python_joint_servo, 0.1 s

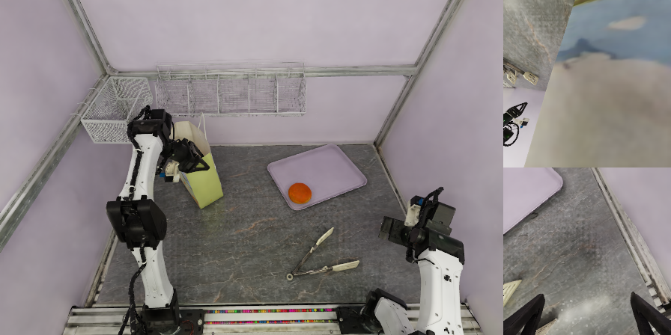R joints -30 50 45 -51 -4 -7, 212 -411 152, 52 -21 -83, -38 -93 0, 96. L joints 2 118 127 -84 39 -117, 433 216 245, 21 -62 -75, 92 38 -6, 45. Camera -121 57 881, 64 -1 -77, -2 -100 0
right.servo_j([-0.521, 0.879, 0.780, -0.883, -0.068, -0.124])
right.gripper.move(0.096)
left.servo_j([0.028, 2.061, 2.218, -1.464, 0.681, -2.049])
left.gripper.move(0.045)

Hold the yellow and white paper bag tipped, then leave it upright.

left.servo_j([0.027, 2.067, 2.215, -1.462, 0.664, -2.040])
left.gripper.move(0.044)
